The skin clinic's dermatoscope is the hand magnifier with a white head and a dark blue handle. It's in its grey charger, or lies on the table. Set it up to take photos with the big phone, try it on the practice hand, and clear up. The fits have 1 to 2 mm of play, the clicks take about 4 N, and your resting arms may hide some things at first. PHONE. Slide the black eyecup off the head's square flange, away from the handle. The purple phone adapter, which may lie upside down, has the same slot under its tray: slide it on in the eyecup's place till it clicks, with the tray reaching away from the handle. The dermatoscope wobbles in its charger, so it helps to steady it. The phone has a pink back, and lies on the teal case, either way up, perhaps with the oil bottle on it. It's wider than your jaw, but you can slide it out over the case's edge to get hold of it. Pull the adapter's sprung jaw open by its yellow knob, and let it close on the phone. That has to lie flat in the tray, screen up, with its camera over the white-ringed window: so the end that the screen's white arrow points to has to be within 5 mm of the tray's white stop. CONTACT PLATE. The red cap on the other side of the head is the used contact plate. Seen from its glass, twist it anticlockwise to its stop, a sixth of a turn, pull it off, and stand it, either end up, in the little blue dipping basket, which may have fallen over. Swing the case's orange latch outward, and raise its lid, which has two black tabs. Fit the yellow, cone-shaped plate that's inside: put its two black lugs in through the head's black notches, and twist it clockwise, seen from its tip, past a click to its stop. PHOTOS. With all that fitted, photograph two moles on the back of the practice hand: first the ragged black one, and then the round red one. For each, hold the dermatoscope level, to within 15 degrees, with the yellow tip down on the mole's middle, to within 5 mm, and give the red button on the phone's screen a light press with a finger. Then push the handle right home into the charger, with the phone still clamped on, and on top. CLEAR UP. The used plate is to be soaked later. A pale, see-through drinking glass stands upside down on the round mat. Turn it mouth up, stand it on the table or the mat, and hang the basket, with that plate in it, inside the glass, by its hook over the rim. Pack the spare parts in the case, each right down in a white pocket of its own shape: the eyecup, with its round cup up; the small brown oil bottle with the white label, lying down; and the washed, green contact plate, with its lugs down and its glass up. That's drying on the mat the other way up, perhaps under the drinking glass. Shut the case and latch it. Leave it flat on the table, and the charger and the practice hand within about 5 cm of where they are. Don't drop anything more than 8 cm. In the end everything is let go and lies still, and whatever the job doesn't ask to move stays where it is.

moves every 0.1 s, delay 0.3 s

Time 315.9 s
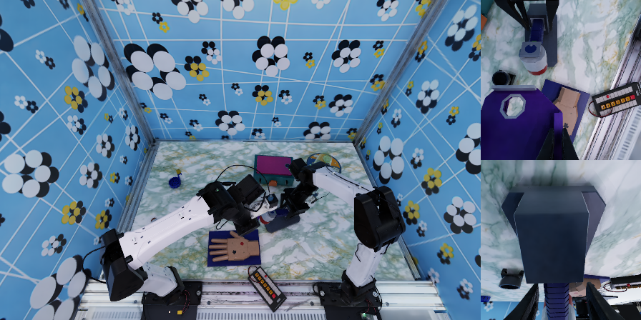C551 R543706350462591482538498408048 L509672325539591513537497407008

R491508503
R493505503
R494502503
R494501502
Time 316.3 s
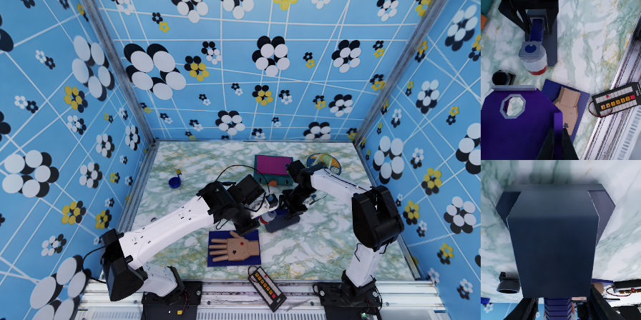C551 R541709350461591483538498407048 L509672324539591513537497407008

R495501502
R495501501
R496501501
R497501501500500501460
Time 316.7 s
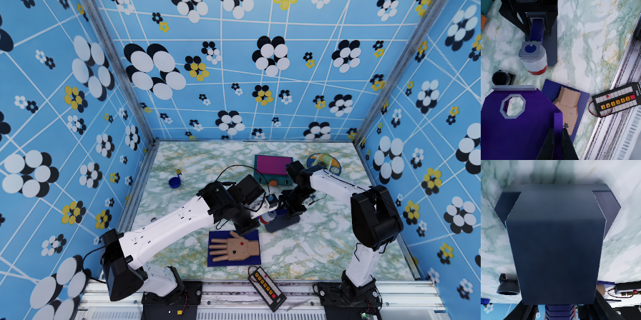C551 R541709350461591483538499407048 L509672324539591513537497407008

R498500501500500500460
R499500501500500500473
R500500500500499500477
R500500500500499500477
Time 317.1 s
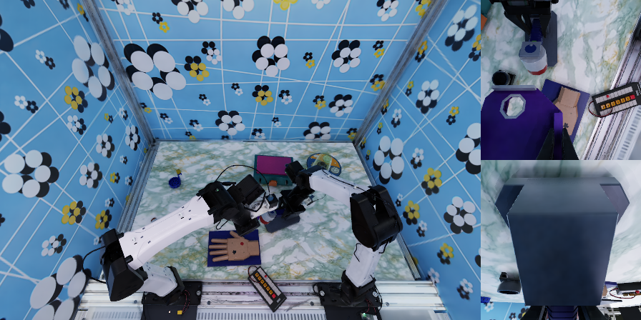C551 R540709351460590484538500407026 L509672324539591513537497407008

R500500500500499500476
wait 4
L508507502501500500493
L513513504
L517517506502501500493
L518517507
L516513507503500498493
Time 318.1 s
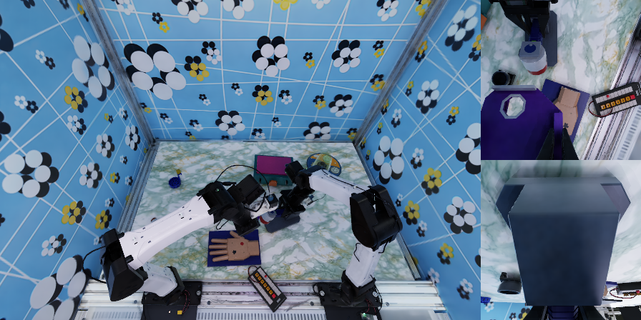C551 R540709351460590484538500407025 L509673324539591512537497407008

L515509507503500498493
L514507506503500498493
L513506506502499498493
L513506506502499498493
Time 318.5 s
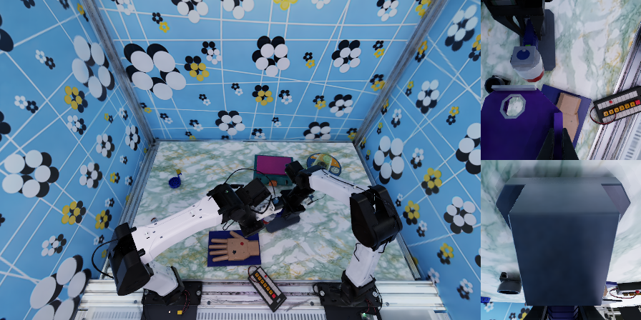C551 R540709351461590484538500408025 L513677325538592512535497406008

L512505506502499498493
L512504505
L509502504
L507500504
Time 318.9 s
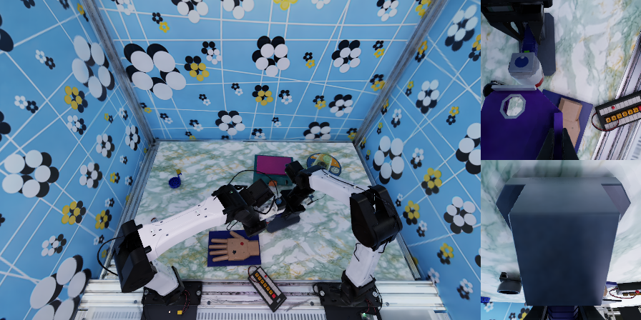C551 R540709351461590484538500408025 L516679326538592512535498406008

L506499504502499498493
L505499503
L505499503
L505499503
